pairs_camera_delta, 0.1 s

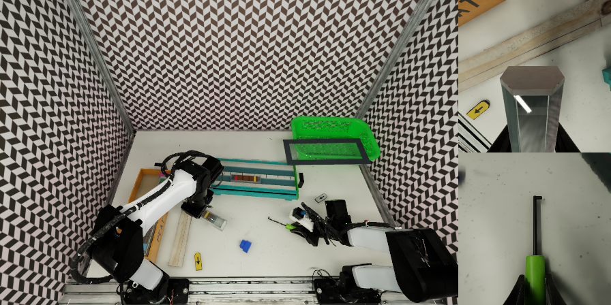R 249 290 885, -68 19 71, 41 -70 58, 17. L -109 201 811, -11 58 81, 48 -68 55, 37. Camera 883, 1 -63 -77

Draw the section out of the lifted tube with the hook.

R: position x=-6 y=-11 z=-19 rotation rx=+0.5 ry=+0.2 rz=+0.4 grip=-15 | L: position x=+15 y=+6 z=-4 rotation rx=-2.4 ry=+3.6 rz=-1.9 grip=-12
